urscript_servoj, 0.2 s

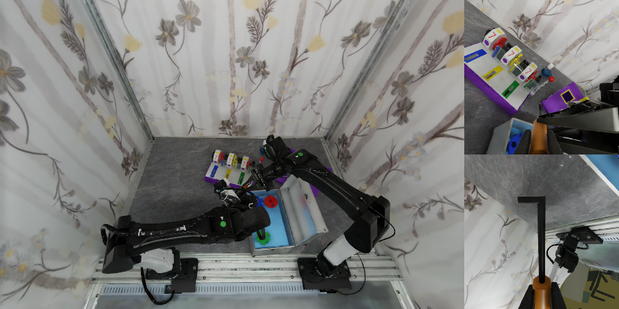R joints 36 92 88 -56 -41 94, 242 7 256, -10 75 -66, -76 -48 -43, 15. L joints -78 76 64 -38 -62 -88, 211 34 279, 93 -11 -34, 13 -78 61, 15. Camera -127 73 901, 63 -1 -77, -1 -100 1
servoj([0.6227, 1.6052, 1.5385, -0.9714, -0.7178, 1.6412]) # right
rq_move(215) # right
servoj([-1.3661, 1.3296, 1.1103, -0.6557, -1.0814, -1.5444]) # left
rq_move(216) # left

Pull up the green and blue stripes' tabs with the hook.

rq_move(246) # right
servoj([-1.3662, 1.3281, 1.1075, -0.6515, -1.0814, -1.5418]) # left
rq_move(255) # left
